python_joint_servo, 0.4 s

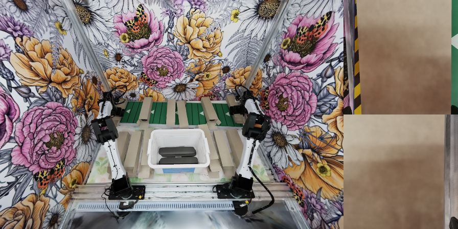R joints -19 140 124 -50 -4 -18, 545 -476 58, 42 -7 -91, -2 -100 7, 94. L joints 20 141 129 -54 1 23, 544 493 68, 39 12 -91, -4 -99 -14, 94. Camera -176 30 853, 67 2 -74, 0 -100 -3
right.servo_j([-0.336, 2.443, 2.158, -0.871, -0.065, -0.310])
right.gripper.move(0.094)
left.servo_j([0.346, 2.461, 2.250, -0.940, 0.020, 0.393])
left.gripper.move(0.094)

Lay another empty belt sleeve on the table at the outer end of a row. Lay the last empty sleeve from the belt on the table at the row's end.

right.servo_j([-0.330, 2.456, 2.176, -0.839, -0.071, -0.311])
right.gripper.move(0.095)
left.servo_j([0.345, 2.470, 2.244, -0.900, 0.028, 0.388])
